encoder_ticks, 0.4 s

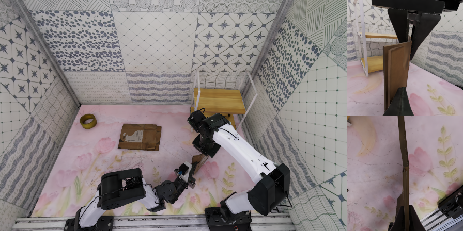R joints 27 80 78 -83 9 72, 229 -216 196, 12 -11 -99, -71 -70 -1, 3. L joints -79 126 50 86 -33 2, 190 -171 151, 70 -70 13, -71 -70 8, 0. Camera -133 -28 888, 64 -7 -76, -7 -100 2
2357,2959,2930,1102,2154,2868,3,1155,3482,2616,3031,1672,2074,0

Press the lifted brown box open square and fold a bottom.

2353,2956,2928,1098,2150,2860,0,1182,3340,2565,2833,1789,2075,0
